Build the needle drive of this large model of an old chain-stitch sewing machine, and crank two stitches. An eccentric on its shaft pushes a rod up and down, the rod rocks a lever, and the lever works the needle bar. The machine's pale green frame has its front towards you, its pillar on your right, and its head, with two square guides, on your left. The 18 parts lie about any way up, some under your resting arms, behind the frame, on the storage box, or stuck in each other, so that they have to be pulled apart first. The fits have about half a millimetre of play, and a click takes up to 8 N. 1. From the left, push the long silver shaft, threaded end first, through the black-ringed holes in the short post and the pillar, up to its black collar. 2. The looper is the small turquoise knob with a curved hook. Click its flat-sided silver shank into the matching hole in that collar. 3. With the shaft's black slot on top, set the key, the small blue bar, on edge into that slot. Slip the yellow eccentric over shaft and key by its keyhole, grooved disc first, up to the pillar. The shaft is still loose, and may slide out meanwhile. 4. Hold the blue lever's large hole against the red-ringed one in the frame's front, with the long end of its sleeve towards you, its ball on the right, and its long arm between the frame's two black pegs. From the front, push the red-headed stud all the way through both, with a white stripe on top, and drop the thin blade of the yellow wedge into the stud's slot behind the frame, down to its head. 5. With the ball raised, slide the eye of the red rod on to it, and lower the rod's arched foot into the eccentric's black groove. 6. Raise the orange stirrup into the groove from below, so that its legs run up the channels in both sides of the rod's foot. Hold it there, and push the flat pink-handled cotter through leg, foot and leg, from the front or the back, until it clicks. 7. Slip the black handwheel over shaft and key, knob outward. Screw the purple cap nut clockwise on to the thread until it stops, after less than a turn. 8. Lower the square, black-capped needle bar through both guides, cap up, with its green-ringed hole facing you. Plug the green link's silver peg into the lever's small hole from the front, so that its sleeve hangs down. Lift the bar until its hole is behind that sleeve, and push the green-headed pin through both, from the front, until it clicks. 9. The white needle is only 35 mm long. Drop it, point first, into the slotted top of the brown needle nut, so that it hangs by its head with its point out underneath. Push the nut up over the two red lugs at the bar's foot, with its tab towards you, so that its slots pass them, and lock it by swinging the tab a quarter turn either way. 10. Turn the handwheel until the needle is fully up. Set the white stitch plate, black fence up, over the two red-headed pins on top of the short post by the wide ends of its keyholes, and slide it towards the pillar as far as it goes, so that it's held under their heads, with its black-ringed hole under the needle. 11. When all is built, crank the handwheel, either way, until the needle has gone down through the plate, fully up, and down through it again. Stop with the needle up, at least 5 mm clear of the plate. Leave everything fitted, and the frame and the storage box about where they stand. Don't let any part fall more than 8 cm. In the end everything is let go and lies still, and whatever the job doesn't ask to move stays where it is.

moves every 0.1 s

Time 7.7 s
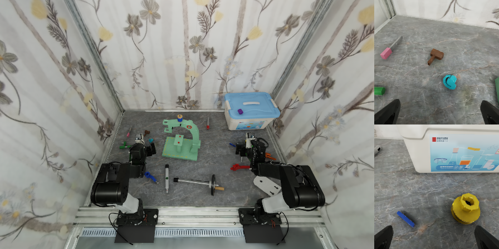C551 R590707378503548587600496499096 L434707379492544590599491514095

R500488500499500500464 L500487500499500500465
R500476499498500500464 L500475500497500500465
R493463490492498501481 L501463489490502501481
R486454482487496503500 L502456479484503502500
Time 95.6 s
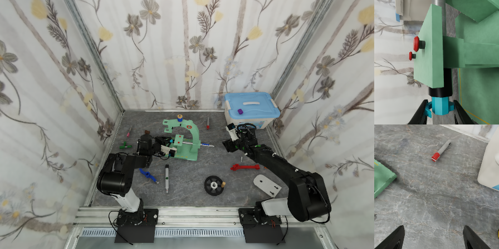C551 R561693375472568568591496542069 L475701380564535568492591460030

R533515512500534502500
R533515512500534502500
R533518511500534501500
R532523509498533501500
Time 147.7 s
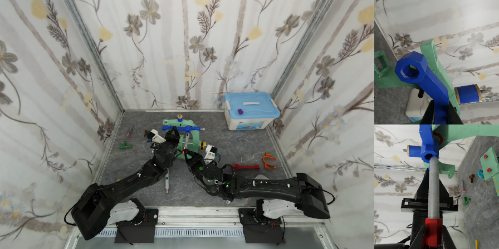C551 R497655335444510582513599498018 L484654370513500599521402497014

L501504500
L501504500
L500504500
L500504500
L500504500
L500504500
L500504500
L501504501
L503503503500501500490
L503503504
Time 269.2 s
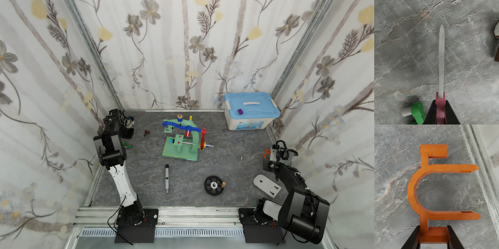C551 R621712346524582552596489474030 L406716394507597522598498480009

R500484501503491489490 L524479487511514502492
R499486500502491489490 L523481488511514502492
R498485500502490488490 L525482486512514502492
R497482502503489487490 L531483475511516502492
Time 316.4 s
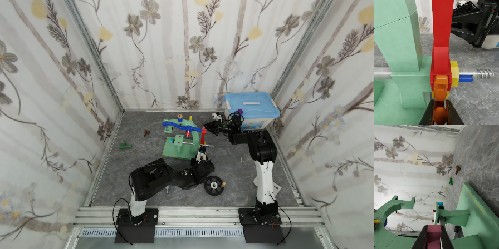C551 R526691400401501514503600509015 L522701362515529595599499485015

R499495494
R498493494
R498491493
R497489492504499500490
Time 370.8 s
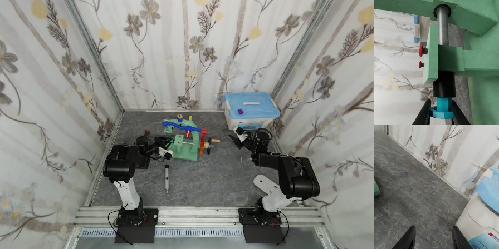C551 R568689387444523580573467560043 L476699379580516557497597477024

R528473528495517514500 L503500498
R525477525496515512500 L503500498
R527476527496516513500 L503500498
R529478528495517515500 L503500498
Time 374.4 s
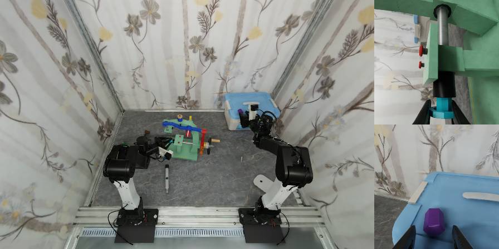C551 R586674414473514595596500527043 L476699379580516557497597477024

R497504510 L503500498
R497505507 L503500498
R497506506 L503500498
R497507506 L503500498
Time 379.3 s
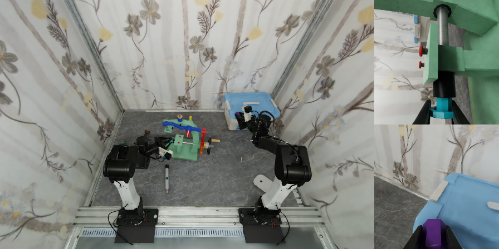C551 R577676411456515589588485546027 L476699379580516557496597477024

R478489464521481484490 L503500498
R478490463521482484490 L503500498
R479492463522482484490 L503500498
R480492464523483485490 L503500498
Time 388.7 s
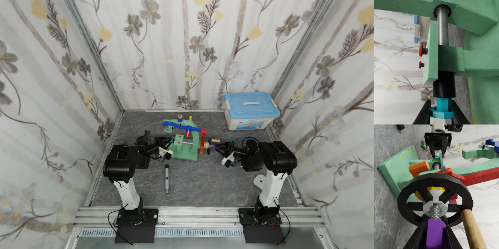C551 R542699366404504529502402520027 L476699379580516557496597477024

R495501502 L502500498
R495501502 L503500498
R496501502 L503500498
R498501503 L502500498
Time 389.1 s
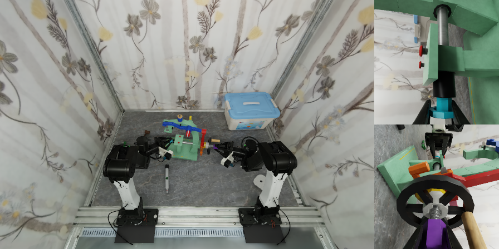C551 R541699366404505529501402520027 L476699379580516557496597477024

R498501502 L503500498
R498501502 L503500498
R498501502 L503500498
R499501501 L503500498
L503500498
L502500498
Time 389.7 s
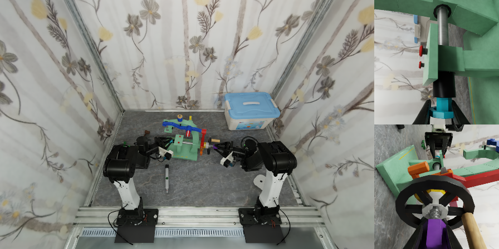C551 R541699367405505529501402520027 L476699379580516557496597477024

L503500498
L503500498
L503500498
L503500498
R498501500499502501490 L503500498
R496501500 L503500498
R495501501 L503500498
R496501501 L503500498
R497501500 L503500498
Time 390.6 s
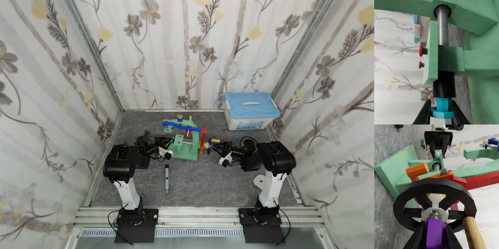C551 R539699367405505530501402520027 L476699379580516557496597477024

L503500498
L503500498
L503500498
L502500498
L503500498
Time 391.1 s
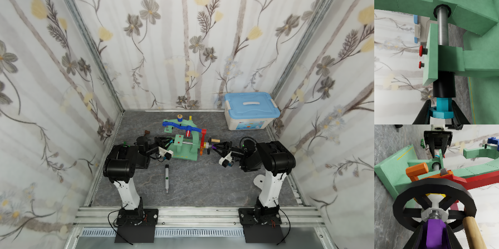C551 R539699367405504531502402520027 L476699379580516557496597477024

L503500498
L503500498
L502500498
L503500498
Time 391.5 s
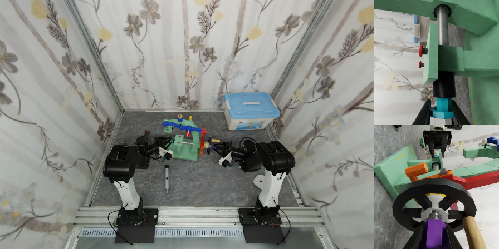C551 R539699367405504531503402520027 L476699379580516557496597477024

L503500498
L502500498
L503500498
L503500498
L503500498
R498500499493499501508 L503500498
R497499499486498501500 L502500498
R497499499479498502500 L503500498
R497498499475498503500 L503500498
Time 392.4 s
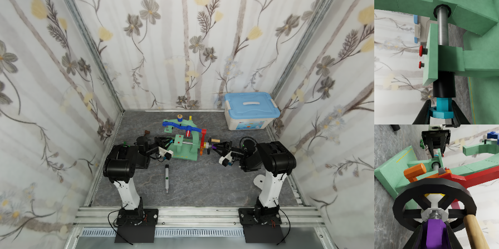C551 R539699367405506531504405530028 L476699379580516557496597477024

R497498499472498503500 L503500498
R497498499471498503500 L503500498
R497498499470497504500 L503500498
R497498499470497504500 L503500498
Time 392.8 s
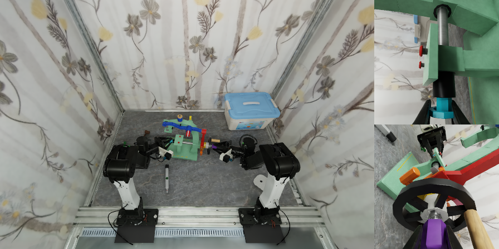C551 R539699367405510530507415552028 L476699379580516557496597477024

R497498499471497504500 L503500498
R497498499471497504500 L503500498
R497498499473498503500 L502500498
R497498499476498503500 L502500498
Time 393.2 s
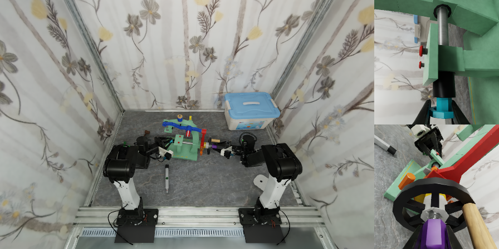C551 R539699367404512526510430570028 L476699379580516557496597477024

R497498499483498502500 L503500498
R497498499489498501500 L503500498
R497498499493498500500 L503500498
R497498499495499500500 L503500498
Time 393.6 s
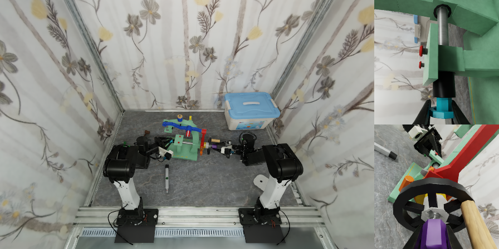C551 R539699367404513525511436576028 L476699379580516557496597477024

R497498499495499500500 L503500498
R497498499496499500500 L502500498
R497498499497499500500 L503500498
R497498499497499500500 L503500498
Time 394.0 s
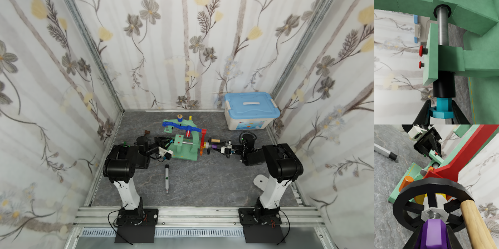C551 R539699367404513525511437577028 L476699379580516557496597477024

R497498499497499500500 L503500498
R497498499497499500500 L503500498
R497498499 L503500498
R497498499 L503500498
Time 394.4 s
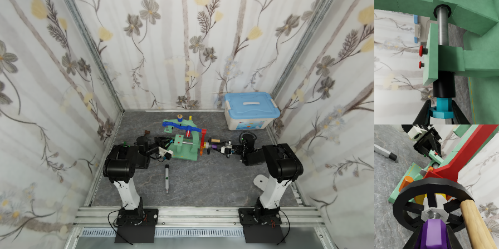C551 R539699367404513525511438578028 L476699379580516557496597477024

R497498499 L503500498
R497498499490499501500 L503500498
R497498500482499502500 L502500498
R496498500476499503500 L503500498
R497498500472499503500 L503500498
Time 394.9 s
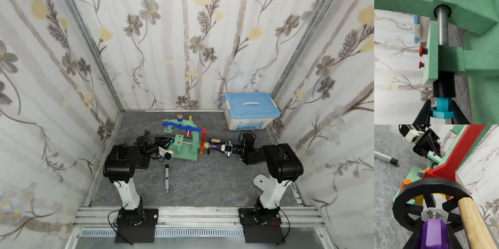C551 R539698367404514523512449585028 L476699379580516557496597477024

R497498500471499503500 L503500498
R497498500471499503500 L503500498
R497498499471499503500 L503500498
R497498500471499503500 L503500498
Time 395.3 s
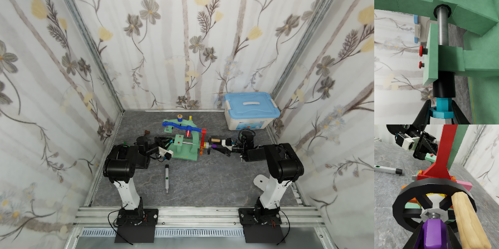C551 R539698368403516518513473595028 L476699379580516557496597477024

R497498499471499503500 L503500498
R497497499472499503500 L503500498
R497497499472499503500 L503500498
R497498499472498503500 L502500498
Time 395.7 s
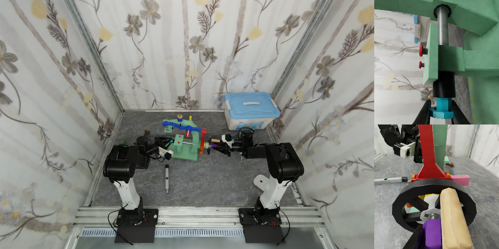C551 R539698368403518515515499599028 L476699379580516557496597477024

R497498500471498504500 L503500498
R498498500469498504500 L503500498
R497498500470498505500 L503500498
R497498500471498504500 L503500498
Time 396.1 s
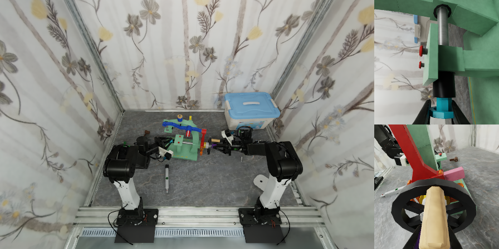C551 R539698368402518510514527595028 L476699379580516557496597477024

R497498500473498504500 L503500498
R498498500473498504500 L503500498
R498498500473499504500 L502500498
R498498500473499504500 L503500498
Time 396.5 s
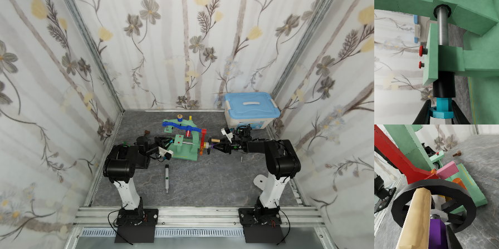C551 R539698369401516505513551585028 L476699379580516557496597477024

R498498500473499505500 L503500498
R498498500473498505500 L503500498
R498498500473498505500 L503500498
R498498499473498505500 L503500498
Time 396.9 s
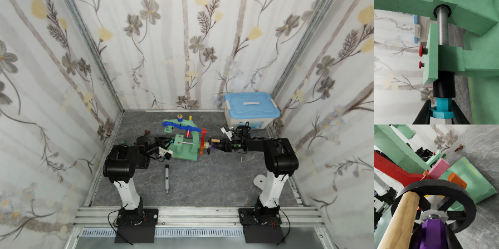C551 R539698369401513502511572568028 L476699379580516557496597477024

R498498499474499504500 L503500498
R498499499474499504500 L503500498
R498499500474498505500 L502500498
R498499500473498505500 L503500498
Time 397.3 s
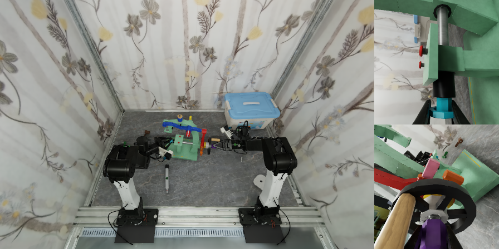C551 R539699369400509500508586550028 L476699379580516557497597477024

R498499500472498505500 L503500498
R497499500471499504500 L503500498
R497499499477499503500 L502500498
R497498499484499502500 L503500498
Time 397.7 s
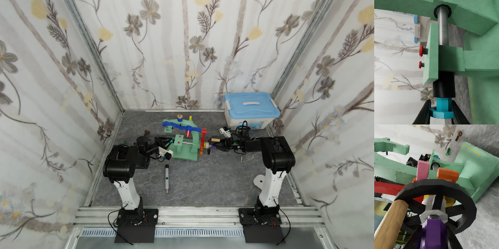C551 R539699369400505498505596528028 L476699379580516557497597477024

R498498499492499501500 L503500498
R498498500 L502500498
R498498499 L503500498
R498498499 L503500498
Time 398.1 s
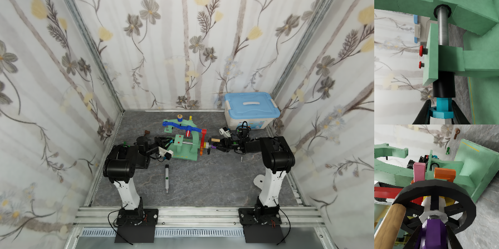C551 R539699369400505498504598521028 L476699379580516557497597477024

R498498499503499501500 L502500498
R498498499503499501500 L502500498
R498498499503499501500 L503500498
R498498499503499501500 L503500498
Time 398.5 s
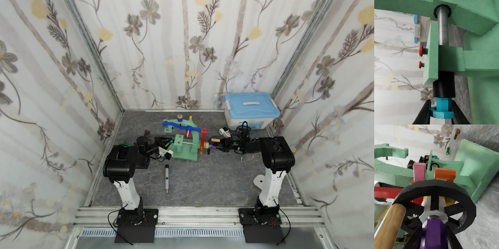C551 R539699369400505498504598521028 L476699379580516557497597477024

R498498499503499501500 L503500498
R498498499503499501500 L502500498
R498498499503499501500 L503500498
R498498499503499501500 L503500498
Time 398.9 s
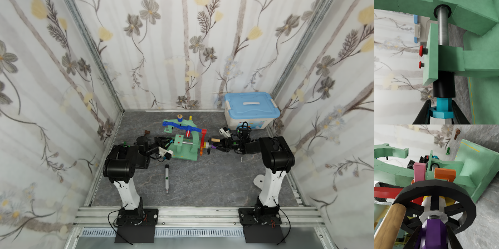C551 R539699369400505498504598521028 L476699379580516557497597477024

R498498499503498501500 L503500498
R498498499503498501500 L503500498
R498498499 L502500498
R498498499 L502500498
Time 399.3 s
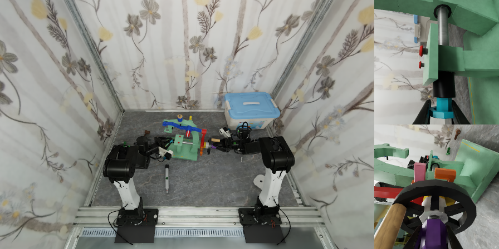C551 R539699369400504498504598521028 L476699379580516557497597477024

R498498499503499500514 L503500498
R498498499502499500509 L503500498
R500498499 L502500498
R506497501 L503500498
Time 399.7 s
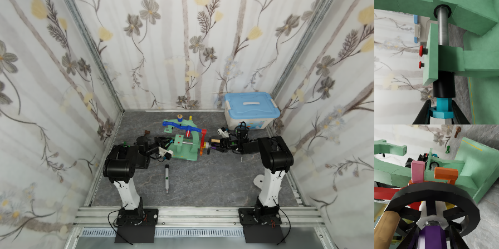C551 R536699369400506496505597523037 L476699379580516557497597477024

R507497501 L503500498
R505497500 L502500498
R504496500 L503500498
R503496500 L503500498
